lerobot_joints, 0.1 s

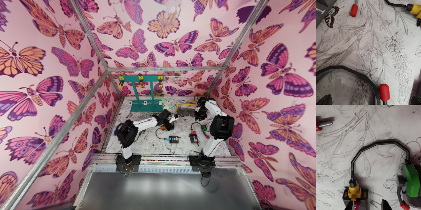R joints -4 109 92 -80 -2 -1, 324 -323 108, -13 5 -99, -6 -100 -4, 29. L joints -48 106 72 -19 15 17, 288 -74 97, 20 -61 -76, -94 -34 2, 85. Camera -107 35 872, 63 3 -78, 2 -100 -2
{"right_j1.pos": -4.3, "right_j2.pos": 109.4, "right_j3.pos": 91.7, "right_j4.pos": -80.4, "right_j5.pos": -1.8, "right_j6.pos": -1.1, "right_grip.pos": 32, "left_j1.pos": -47.6, "left_j2.pos": 106.0, "left_j3.pos": 72.4, "left_j4.pos": -19.3, "left_j5.pos": 15.5, "left_j6.pos": 17.5, "left_grip.pos": 93}

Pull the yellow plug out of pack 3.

{"right_j1.pos": -1.9, "right_j2.pos": 110.2, "right_j3.pos": 88.4, "right_j4.pos": -85.2, "right_j5.pos": -1.2, "right_j6.pos": 1.0, "right_grip.pos": 32, "left_j1.pos": -49.3, "left_j2.pos": 112.4, "left_j3.pos": 78.6, "left_j4.pos": -16.0, "left_j5.pos": 18.0, "left_j6.pos": 18.9, "left_grip.pos": 94}
